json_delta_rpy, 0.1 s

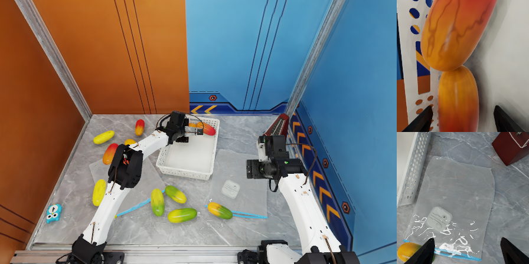R 282 -296 189, 51 1 -86, 4 -100 1, 81. L 612 -1 43, 70 -30 -65, -68 1 -74, 77. Camera -136 -58 890, 65 -1 -76, 0 -100 1

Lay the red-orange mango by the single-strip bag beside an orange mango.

{"right": {"grip": 0.87}, "left": {"position": {"x": 0.9, "y": 0.4, "z": 1.1}, "rotation": {"roll": 0.1, "pitch": -0.1, "yaw": 0.0}}}
